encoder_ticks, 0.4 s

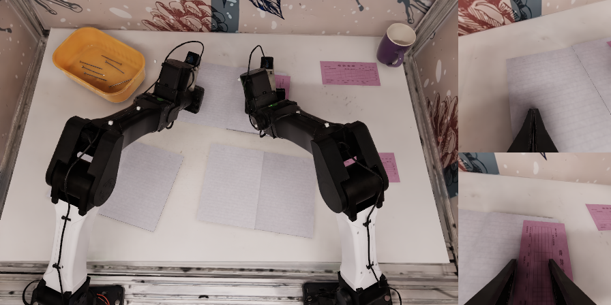R joints 25 129 85 -6 28 17, 531 -146 27, 72 -18 -68, -12 -98 13, 45. L joints -24 136 94 -1 0 0, 551 57 16, 65 -29 -70, -41 -91 0, 0. Camera -1 -3 854, 39 -4 -92, -2 -100 3
2338,3514,3019,1984,2370,2246,45,1780,3591,3113,2036,2050,2043,0

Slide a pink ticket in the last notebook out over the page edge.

2330,3480,3013,1920,2363,2237,46,1781,3597,3121,2019,2052,2044,0
